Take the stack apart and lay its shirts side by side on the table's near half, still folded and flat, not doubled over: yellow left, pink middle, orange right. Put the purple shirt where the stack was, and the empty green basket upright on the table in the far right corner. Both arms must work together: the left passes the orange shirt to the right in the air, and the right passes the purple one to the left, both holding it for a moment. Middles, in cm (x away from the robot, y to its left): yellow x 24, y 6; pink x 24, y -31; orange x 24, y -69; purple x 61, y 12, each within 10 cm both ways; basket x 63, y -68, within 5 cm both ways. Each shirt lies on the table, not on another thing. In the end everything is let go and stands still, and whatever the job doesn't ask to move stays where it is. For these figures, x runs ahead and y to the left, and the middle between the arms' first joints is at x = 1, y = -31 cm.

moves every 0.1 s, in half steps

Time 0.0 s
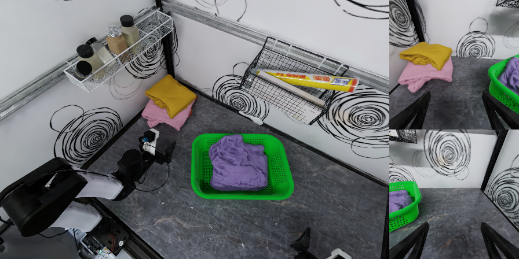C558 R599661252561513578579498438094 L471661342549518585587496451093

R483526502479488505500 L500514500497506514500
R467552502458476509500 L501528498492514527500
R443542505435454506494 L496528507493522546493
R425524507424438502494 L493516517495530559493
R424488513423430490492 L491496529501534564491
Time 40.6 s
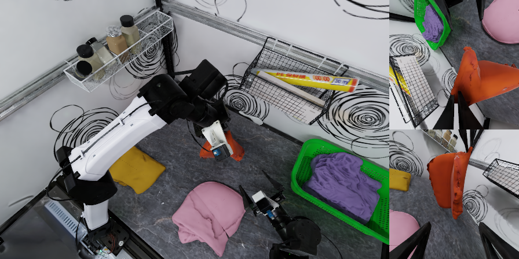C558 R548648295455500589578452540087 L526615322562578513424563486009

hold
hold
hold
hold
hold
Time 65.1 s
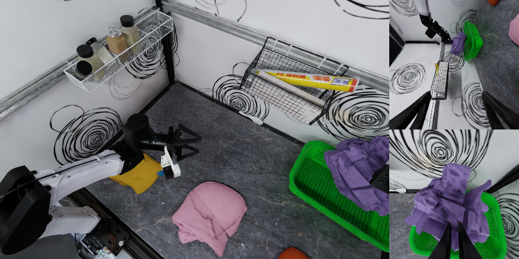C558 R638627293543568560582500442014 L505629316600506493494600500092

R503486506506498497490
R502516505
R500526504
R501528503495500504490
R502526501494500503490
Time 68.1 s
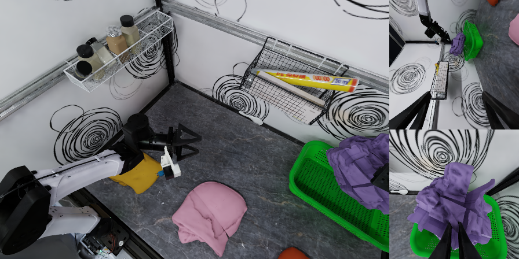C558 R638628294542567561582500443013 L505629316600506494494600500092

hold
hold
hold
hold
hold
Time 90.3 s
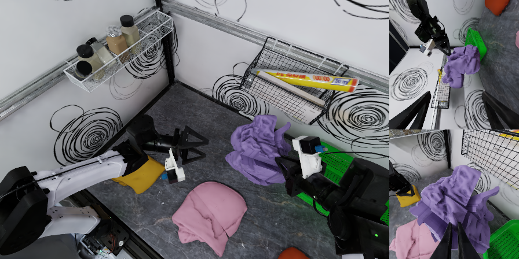C558 R561620301465548580592505538011 L511624311599505488495600499092

L581516547502472530500
L594510545502476526500
L596508537503480520500
L590518522502488513500
L586524513501492507500
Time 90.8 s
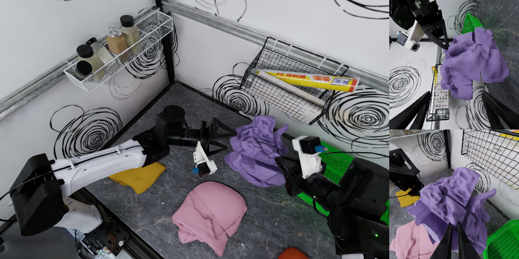C558 R561620301465548580592505538011 L530622316599515498485599500092

L580528500502496505500
L576524491
L549512477
L525504466500500500500
L506500472
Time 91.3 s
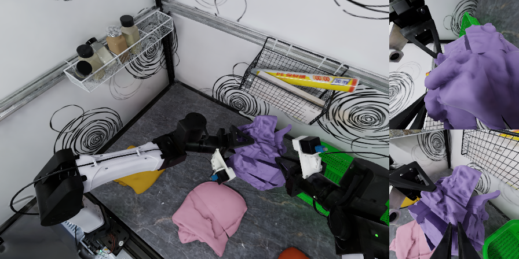C558 R561620301465548580592505538011 L542626311598518497482598500092

L499500477
L494500485501500498460
L494496490501500498460
L495490493502500496460
L495488493502500496460
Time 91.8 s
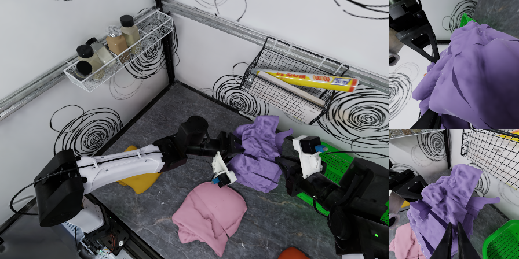C558 R561620301465548580592504538011 L542627310598519498481598499037

L495488493503500495460
L495494493499502497470
L496494491499502497470
L498496492501502498470
L498490495
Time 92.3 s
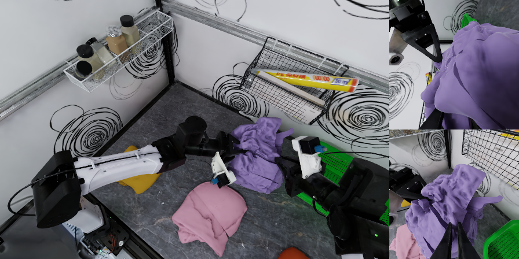C558 R560620301464548580592505538011 L541626310598518498482598499030

L500486496
L500486496
L502486496
L502488496
L502488496
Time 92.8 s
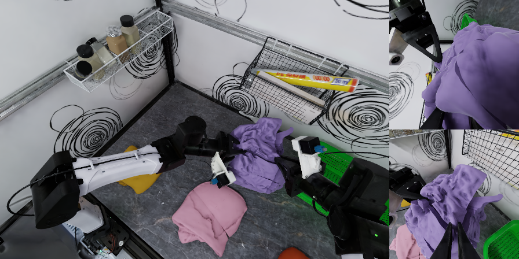C558 R560620301464548580592505539011 L541626309598519498481598499029

L502488496
L502486496
L504488497
L504488497
L504488497
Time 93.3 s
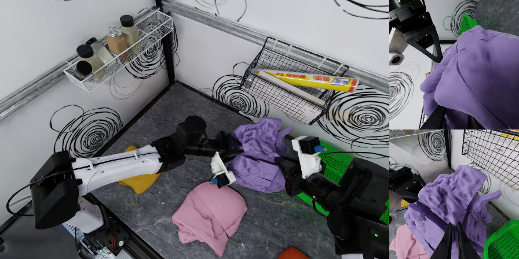C558 R560620301464548580592505538011 L541626309598519498481598499028

L504488497
L504492497
L501492498
L500496500
L500496500
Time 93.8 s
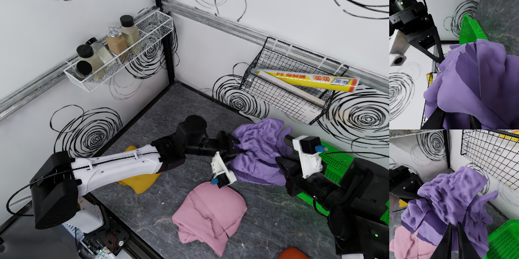C558 R561620301465548581593504538011 L541625309598518498481598500027

hold
hold
hold
hold
hold
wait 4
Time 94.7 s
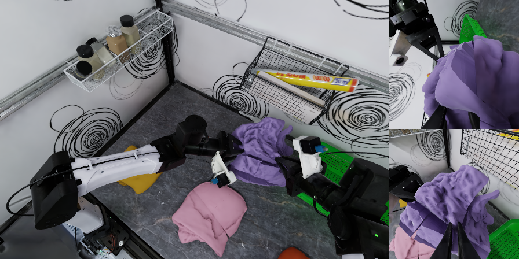C558 R561620301465548580593504537011 L541625309598518497482598500026

hold
hold
hold
hold
hold
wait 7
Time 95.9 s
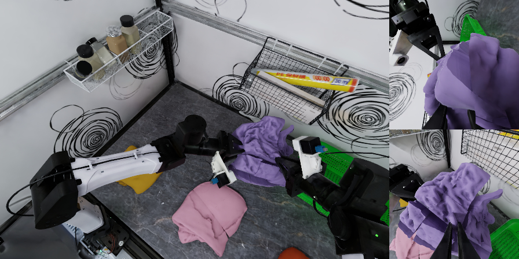C558 R561621301465548580592505538011 L541624309598518497482598500024

hold
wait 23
R500498500503500499537
R500498500503502499537
R501502498500502500526
R510512494494506499500 L498500512
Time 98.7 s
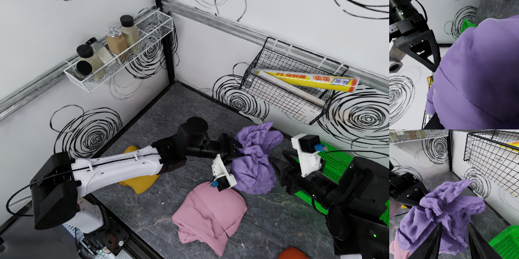C558 R559618302463544581591503541046 L542625306598518494482598500023

R515520493491506500500 L497498519501494498490
R515522493491506500500 L498498517501494498490
R517516477491504500506 L486496533502488496490
R517508461493500501506 L478494549503482495490
R535506428497502501516 L449494584504466493490
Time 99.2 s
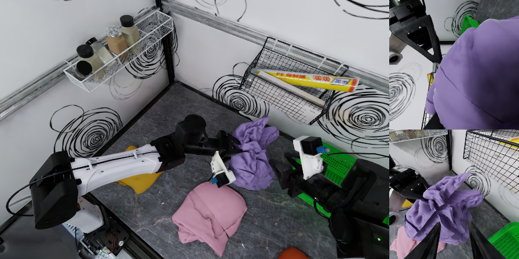C558 R560618299463546581592504539055 L540625311598518499482598500023

R548502401501502503514 L425494607502456492490
R553518408514506499515 L406490626503448490490
R552530430529506493508 L401484635504446489490
R540560449530506491509 L399486634504446489490
R537570461532508492506 L399492630503446490490
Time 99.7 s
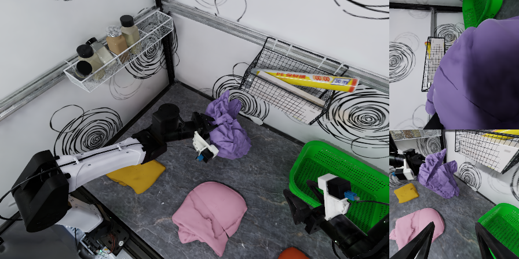C558 R570624282470541586595503532074 L524625334595515527485599497023

R536568463532508492509 L404496621503450490490
R538562459532510492506 L409496612502454492490
R537558457531510494508 L425496591502462492490
R534562455529510493506 L438498576501468494490
R529568455523510496507 L459504550498478495490
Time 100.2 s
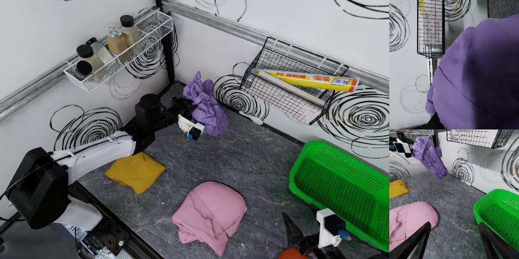C558 R577646269479530593598500522088 L506624356583512554490599495023

R526570457516510500505 L474510536497484496490
R519556469510506503500 L486512522497490496490
R514552478504504505500 L494514515499494497490
R506532489 L496514511
R503520495 L496516511
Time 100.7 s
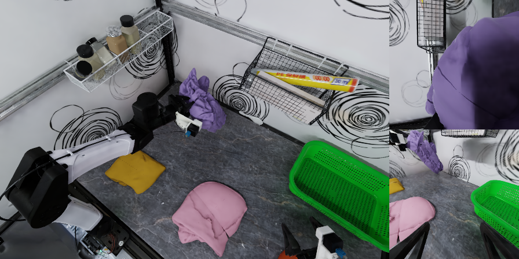C558 R579655264483526595599500517092 L504623358581510557491599495023

R501514498 L496518511
R501516498 L497518510
R501518498 L498518508
R500520496495500504500 L498512504
R500520496495500504500 L498506504
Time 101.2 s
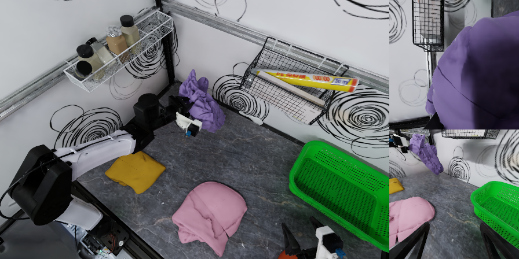C558 R580655264483525595598500517092 L503626359581511558491599494023

R500512496
R499508497
R498504499
hold
hold
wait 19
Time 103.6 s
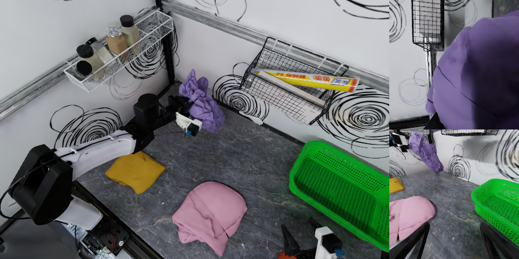C558 R580657263483526595598501517092 L503626360580510558491599494022

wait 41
L494502515497494501490
L488504530497488501490
L473512570497476501490
L461514604496466503490
L452510629499460502490
L448504636499456502490
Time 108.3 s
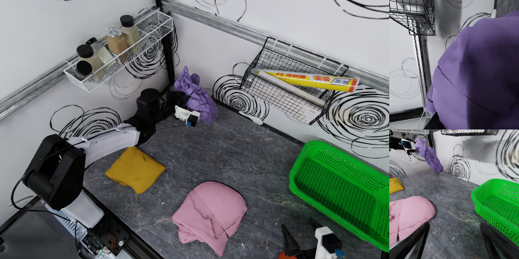C558 R580657263483526595598501517092 L498632375571515569489599489022

L451502631500458500490
L453504627497460501490
L458504614498464499490
L461504604498466499490
L468500583498472499490
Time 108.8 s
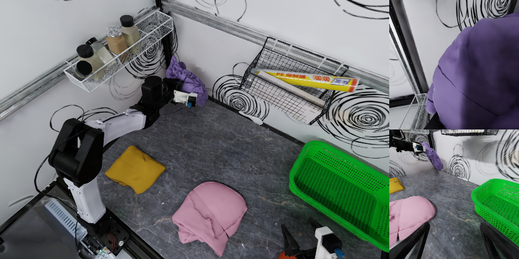C558 R580657263483526595598501517092 L490636397553517583489599486022

L476496569499478497490
L482488549500484496490
L487486536502488496490
L492484523502492496490
L496484516502494496490
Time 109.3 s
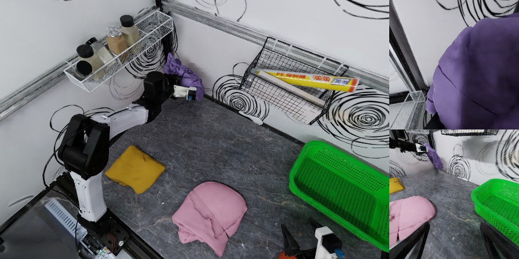C558 R580657263483526595598501517092 L488636404547518586490598485022

L495484513503496495490
L496484511503496495490
L496486511503496495490
L496484511503496495490
L497486510
L498486508
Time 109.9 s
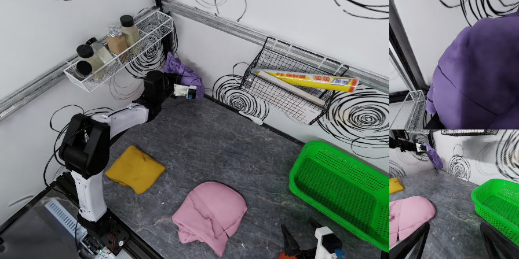C558 R580657263483526595598501517092 L488636405547517587491599485022

L498490504
L499496502
hold
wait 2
L502504501503500499490
L502510501508500498490
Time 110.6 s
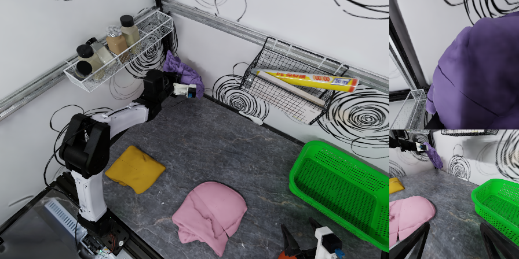C558 R580657263483526595598501517092 L488635406546515587493599487022

L502534501508500498490
L501558498508500498490
L489582483
L480590466502502501490
L458578438496502503490
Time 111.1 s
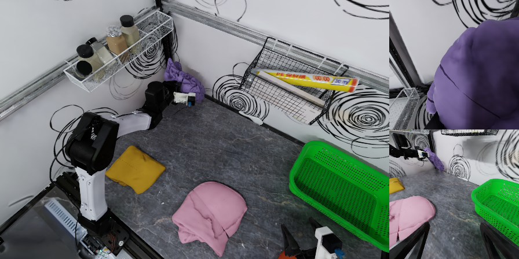C558 R580657263483526595598501517092 L486647404546512588494599489022

L442566418495504504490
L435558403489504508490
L435532398492506507490
L443524405487506511490
L446544407478506515490
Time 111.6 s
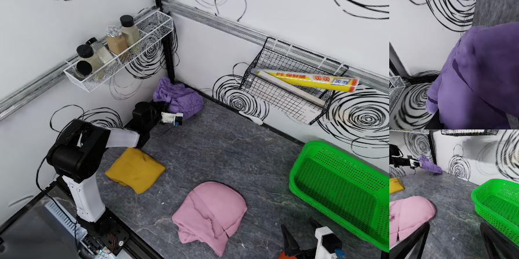C558 R580657263483526595598501517092 L472662387544524587490597478022

L457568417469506519490
L461590422462506523490
L472592434463506521490
L478584440466506520490
L488562450473508515490
